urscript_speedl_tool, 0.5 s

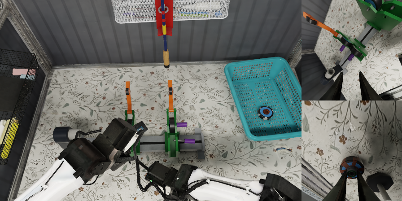R 28 890 163, -7 100 4, 47 0 88, 23. L -153 712 284, 0 85 52, 57 43 -70, 33. Camera 924, -6 85 53, 100 7 0

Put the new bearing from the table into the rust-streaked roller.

speedl(in_tool([0.002, 0.001, 0.000, 0.00, 0.00, 0.00]), a=5) # right
rq_move(148) # right
speedl(in_tool([0.000, 0.000, 0.000, 0.00, 0.00, 0.00]), a=5) # left
rq_move(161) # left
